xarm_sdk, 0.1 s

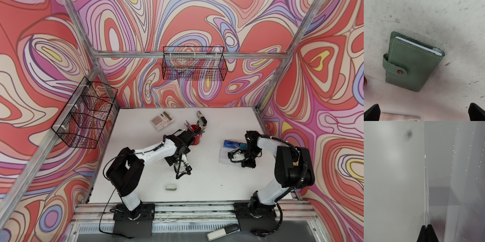R 231 -309 23, -14 7 -99, 96 -22 -15, 2. L 273 94 83, 29 5 -95, -58 80 -14, 90. Camera -124 74 888, 63 -1 -77, -2 -100 1
right.set_servo_cartesian([230.8, -309.3, 22.9, -171.5, -2.3, 76.9])
right.set_gripper_position(19)
left.set_servo_cartesian([273.0, 93.7, 83.3, -171.9, 15.5, -141.7])
left.set_gripper_position(850)

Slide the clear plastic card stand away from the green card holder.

right.set_servo_cartesian([247.2, -337.1, 27.0, -173.0, 0.1, 78.5])
right.set_gripper_position(0)
left.set_servo_cartesian([269.8, 80.6, 73.6, -180.2, 11.3, -156.9])
